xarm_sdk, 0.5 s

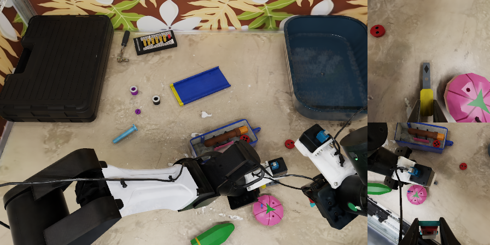R 163 -191 191, 35 24 -91, 57 -82 0, 27. L 210 -120 29, 16 -65 -74, -97 -24 0, 16. Camera 18 24 703, 47 5 -88, 3 -100 -4
right.set_servo_cartesian([162.8, -190.6, 190.9, 179.9, -25.0, 34.7])
right.set_gripper_position(246)
left.set_servo_cartesian([210.3, -120.3, 29.1, 180.0, -42.1, -76.2])
left.set_gripper_position(147)

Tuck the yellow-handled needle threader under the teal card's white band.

right.set_servo_cartesian([162.8, -190.4, 191.0, 179.9, -25.0, 34.7])
right.set_gripper_position(184)
left.set_servo_cartesian([168.2, -72.7, 68.8, 179.2, -44.5, -52.9])
left.set_gripper_position(86)
